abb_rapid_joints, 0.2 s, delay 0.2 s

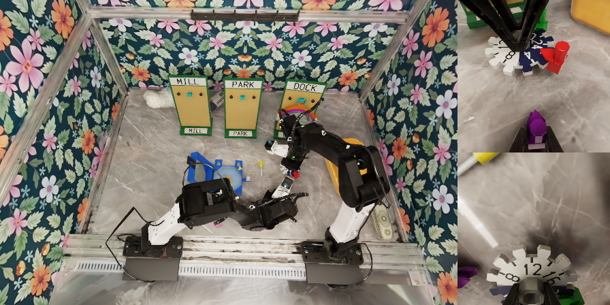R joints 23 103 69 -52 3 -39, 312 -185 61, 8 -3 -100, 87 -48 8, 21. L joints -78 127 63 28 -44 -25, 219 -155 29, 80 -41 -44, -48 -88 -5, 16. Camera -187 37 990, 51 2 -86, 3 -100 0
T_ROB_R: MoveAbsJ [22.8,102.8,69.1,-52.3,3.2,-38.8], vmax, fine, tool0;
T_ROB_R: g_MoveTo 20.7;
T_ROB_L: MoveAbsJ [-78.2,127.0,62.7,27.6,-43.7,-24.9], vmax, fine, tool0;
T_ROB_L: g_MoveTo 15.6;

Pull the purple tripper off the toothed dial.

T_ROB_R: MoveAbsJ [23.6,102.9,68.2,-53.3,2.0,-38.5], vmax, fine, tool0;
T_ROB_R: g_MoveTo 10.2;
T_ROB_L: MoveAbsJ [-80.0,125.8,58.2,34.3,-47.6,-24.5], vmax, fine, tool0;
T_ROB_L: g_MoveTo 9.6;
